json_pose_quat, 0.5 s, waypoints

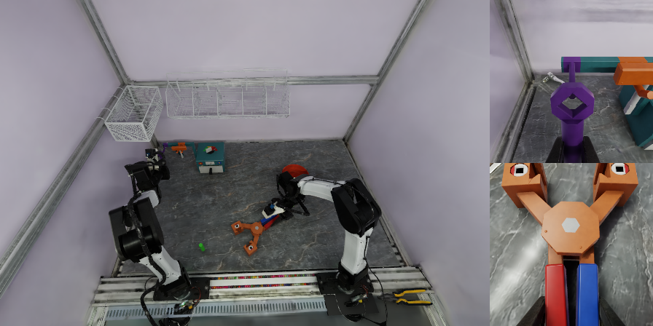R 244 -47 29, -35 60 -72, 87 49 0, 40. L 480 437 159, 94 0 -33, 1 -100 1, 15. Camera -106 77 873, 63 -2 -78, -3 -100 0
{"right": {"position": [0.244, -0.047, 0.029], "rotation": [0.327, -0.467, -0.800, -0.187], "gripper": 0.040}, "left": {"position": [0.480, 0.437, 0.159], "rotation": [0.001, 0.815, 0.006, 0.580], "gripper": 0.015}}

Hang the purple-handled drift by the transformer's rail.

{"right": {"position": [0.244, -0.049, 0.026], "rotation": [0.318, -0.468, -0.804, -0.181], "gripper": 0.000}, "left": {"position": [0.482, 0.437, 0.163], "rotation": [0.000, 0.810, 0.001, 0.586], "gripper": 0.000}}
